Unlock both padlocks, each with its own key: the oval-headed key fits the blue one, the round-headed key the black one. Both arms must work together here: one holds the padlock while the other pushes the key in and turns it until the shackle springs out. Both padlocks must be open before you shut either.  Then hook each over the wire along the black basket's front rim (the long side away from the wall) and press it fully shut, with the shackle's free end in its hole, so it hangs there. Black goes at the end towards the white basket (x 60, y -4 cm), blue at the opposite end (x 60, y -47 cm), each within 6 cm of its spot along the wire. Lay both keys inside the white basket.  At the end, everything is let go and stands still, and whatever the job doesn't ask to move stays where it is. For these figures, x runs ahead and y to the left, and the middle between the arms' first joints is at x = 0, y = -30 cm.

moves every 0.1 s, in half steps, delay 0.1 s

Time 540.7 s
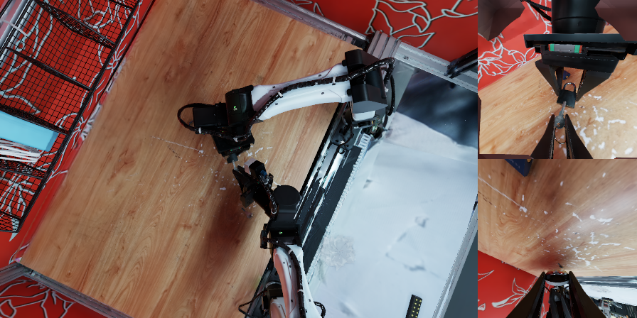C585 R497700271491590457592524530032 L501696262435540564576533556015

R500496498 L497512492
R500496498 L497512492
R500496498 L497512492
R500496498 L499512494
R500496498 L499512492494500501490
R500496498 L499512492494500499490
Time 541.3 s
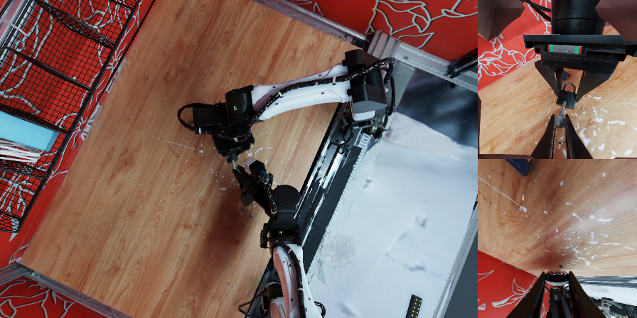C585 R497700271491590457592524530032 L501696262435540565576532556015

R500496498 L499512492494500499490
R500496498 L501512492
R500496498 L501512494
R500496498 L501512494
L501512494
L501512494
L501512494
L501512494
L501510494
L501510494
R497496505 L501508494
R495498511 L501506494
R494498513 L499506492
R492500517500500502490 L499508492
R491500519 L499510494
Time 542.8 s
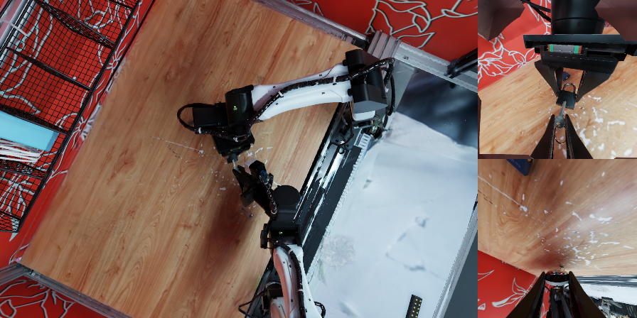C585 R497699271491590457592523530032 L501696262435540565576532556015

R491502519 L499512494
R492502517 L499512494
R492504517 L499512492494500501490
R492504517 L501514492494500501490
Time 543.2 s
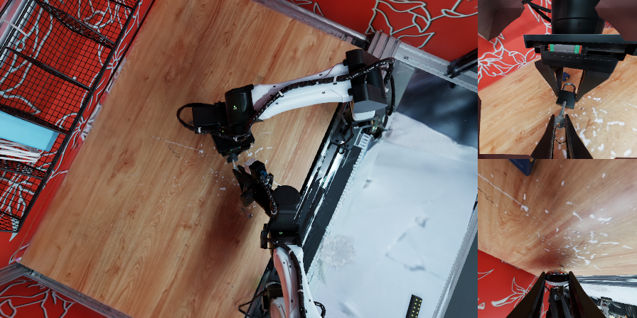C585 R497699271491590457592524531032 L501695262435539565576532557015

R492504517 L499514492494500501490
R492504517 L499514492494500499490
R492504513 L499512492494500499490
R495504507 L499514492494500499490
